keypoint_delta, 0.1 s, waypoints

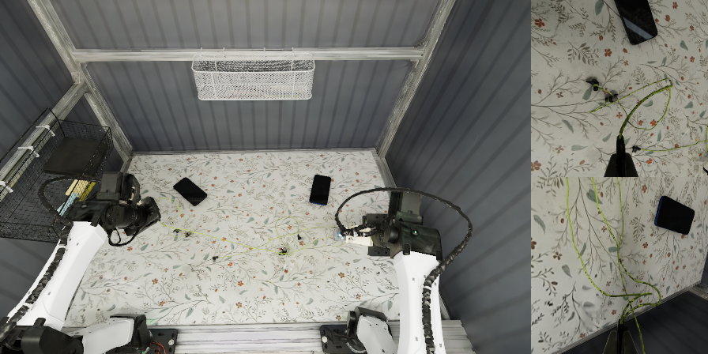R 270 668 348, -5 86 51, 2 -51 86, 4. L -333 681 411, 15 86 49, 84 -37 40, 4. Camera 882, -1 77 64, 100 1 0

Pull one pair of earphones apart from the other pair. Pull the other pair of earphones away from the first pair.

R503541502512503491515510484 L498530522482508492492504492
